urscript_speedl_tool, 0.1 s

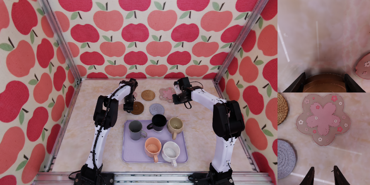R 261 804 600, -10 90 43, 98 1 22, 35. L -70 867 585, -2 100 7, 1 -7 100, 67. Camera 882, 0 77 64, 100 0 0

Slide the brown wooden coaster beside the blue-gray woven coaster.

speedl(in_tool([0.000, 0.000, 0.000, 0.00, 0.00, 0.00]), a=5) # right
rq_move(161) # right
speedl(in_tool([0.021, 0.036, -0.030, -0.16, 0.05, -0.03]), a=5) # left
rq_move(72) # left
